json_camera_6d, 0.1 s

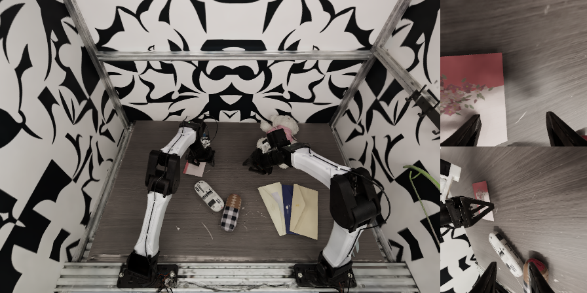R 119 82 931, -64 29 72, 70 61 38, 31. L -70 84 1054, 27 64 72, 94 -2 -33, 69. Camera 904, 1 -62 -78
{"right": {"position": [0.119, 0.082, 0.931], "rotation": [0.324, -0.742, 0.587, 0.699, 0.606, 0.379], "gripper": 0.031}, "left": {"position": [-0.070, 0.084, 1.054], "rotation": [0.203, -0.768, 0.607, 0.942, -0.015, -0.334], "gripper": 0.069}}

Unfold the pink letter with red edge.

{"right": {"position": [0.158, 0.108, 0.912], "rotation": [0.299, -0.743, 0.599, 0.740, 0.577, 0.347], "gripper": 0.032}, "left": {"position": [-0.073, 0.087, 1.062], "rotation": [0.177, -0.766, 0.618, 0.977, 0.058, -0.208], "gripper": 0.070}}
